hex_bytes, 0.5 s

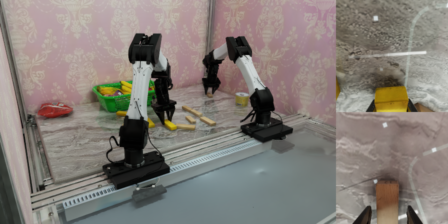R 256 467 1567, -4 96 29, 99 0 15, 43. L -10 468 1109, 13 99 -6, 87 -8 49, 29. Camera 492, 0 36 93, 100 1 0

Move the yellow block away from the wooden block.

7FF8098027ED7EC80BE0A7FC7F680880B8037FF7C1
